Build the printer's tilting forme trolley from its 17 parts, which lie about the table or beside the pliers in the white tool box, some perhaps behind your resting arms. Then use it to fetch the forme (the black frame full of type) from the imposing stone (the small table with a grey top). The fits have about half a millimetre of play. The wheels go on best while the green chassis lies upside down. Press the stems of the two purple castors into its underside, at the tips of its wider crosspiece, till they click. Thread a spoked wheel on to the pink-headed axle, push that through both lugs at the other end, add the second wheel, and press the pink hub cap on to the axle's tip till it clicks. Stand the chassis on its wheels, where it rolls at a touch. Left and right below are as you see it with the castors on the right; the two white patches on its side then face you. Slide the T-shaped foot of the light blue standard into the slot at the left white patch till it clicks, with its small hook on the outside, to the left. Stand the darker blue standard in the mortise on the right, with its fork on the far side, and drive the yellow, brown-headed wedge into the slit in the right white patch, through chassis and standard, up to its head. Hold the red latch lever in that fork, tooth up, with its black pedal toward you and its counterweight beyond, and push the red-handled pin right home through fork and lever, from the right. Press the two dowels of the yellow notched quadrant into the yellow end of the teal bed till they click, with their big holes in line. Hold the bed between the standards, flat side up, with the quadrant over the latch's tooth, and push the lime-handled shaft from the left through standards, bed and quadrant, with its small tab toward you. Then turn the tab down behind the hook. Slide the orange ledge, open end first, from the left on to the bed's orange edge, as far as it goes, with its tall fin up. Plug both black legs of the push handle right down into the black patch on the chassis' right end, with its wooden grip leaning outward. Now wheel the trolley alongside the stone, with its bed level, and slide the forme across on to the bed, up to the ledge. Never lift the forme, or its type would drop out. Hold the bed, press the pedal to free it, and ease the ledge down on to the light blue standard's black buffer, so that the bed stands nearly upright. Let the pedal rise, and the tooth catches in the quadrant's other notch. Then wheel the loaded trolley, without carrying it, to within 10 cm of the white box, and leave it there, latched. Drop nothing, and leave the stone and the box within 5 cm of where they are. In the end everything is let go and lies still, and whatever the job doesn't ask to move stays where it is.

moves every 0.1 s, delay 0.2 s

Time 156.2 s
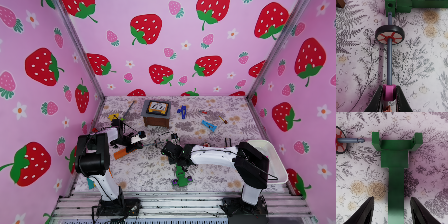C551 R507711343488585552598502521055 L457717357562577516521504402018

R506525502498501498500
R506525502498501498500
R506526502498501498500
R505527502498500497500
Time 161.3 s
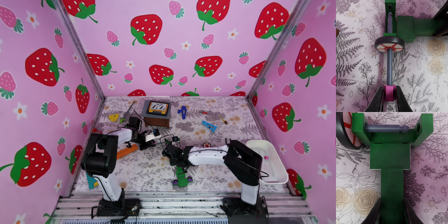C551 R509720344490586550598500520028 L476717361561577517521505402017

L510501502
L511500502
L512500503
L510500502
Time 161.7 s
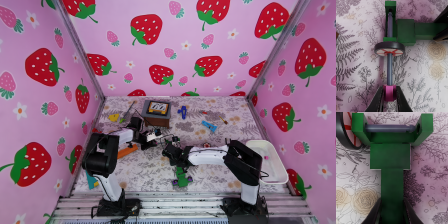C551 R509720344490586550598500520028 L478717361561577517522504402017

L507500502
L506500501
L506500501
L506500501
L506500501
L506500500
L505501499
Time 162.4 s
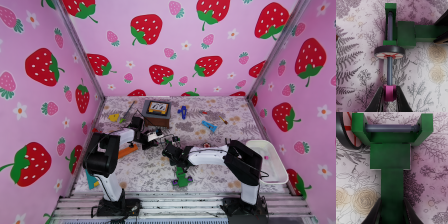C551 R509720344490586550598500519028 L479717362561577517522504402017

L504501499
L504500499
L502501499
L500502499
L501502498
L503502497
L503501496
L502500496
L502499497
L501497498
L501497499
L500497501
L500498503
L500499504
L500501504
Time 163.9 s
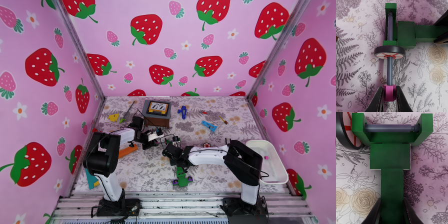C551 R509720344490586550598500519028 L480717362561577516521504402017

L500503502
L501504500
L501505498
L502504496
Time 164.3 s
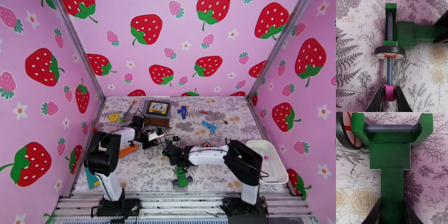C551 R509720345490586550598500519028 L480717362562577516521503402017

L502503494
L501501494
L501498493
L499497495
L498496496
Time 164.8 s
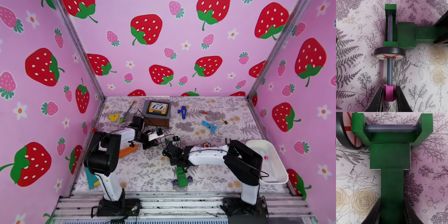C551 R509720345490586550598500519028 L480717362562577516521504402017

L498495498
L498495501
L498497502
L498498503
L498500503
L499502502
L500501500
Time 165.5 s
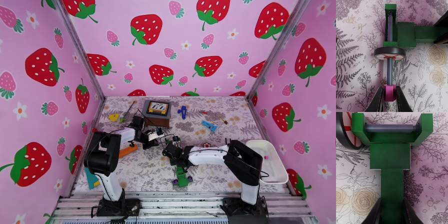C551 R509720345490586550598500519028 L480717362562577516521503402017

L500500498
L500500497
L500500497
L500500497
L500500497
L500500498
L500500497
L500500497
L500500497
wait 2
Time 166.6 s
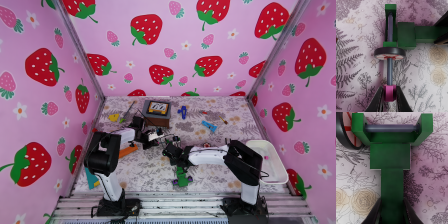C551 R509720345490586550598500519028 L480717362562577517521504402017

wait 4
L496499498
L493499498
L491499498
L488499497
L486499497
L487500496
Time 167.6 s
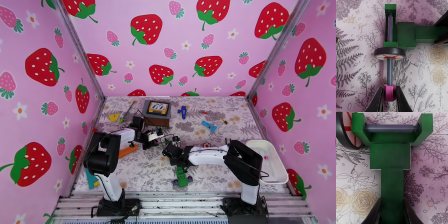C551 R509720345490586550598500520028 L480717362562577517521504402017

L489500497
L492499498
L493499498
L494499498
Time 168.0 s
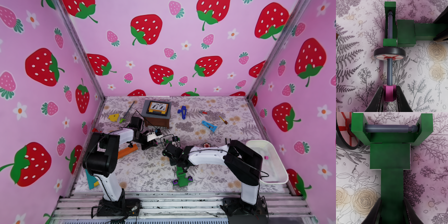C551 R509720344489586550598500521028 L478717362561577517521504402017

L495499498
L498499499
hold
hold
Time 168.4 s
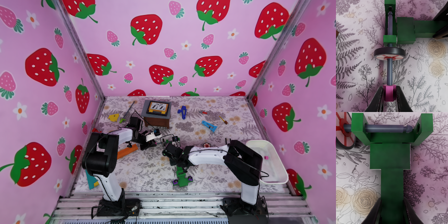C551 R509720344489586550598500521028 L477717361562577516521504402017

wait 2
L503500499
L506500499500499500490
L507500500
L507500501
L509500502
